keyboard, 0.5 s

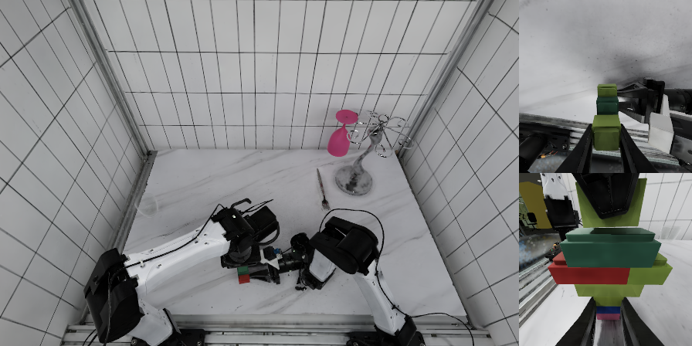R -34 853 315, -98 10 -18, -18 1 98, 31. L -55 751 311, -4 99 17, 99 1 16, 31. Camera 893, 0 76 64, 100 0 0

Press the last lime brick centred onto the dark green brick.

R> x31 L> f6 s1 k1 x31
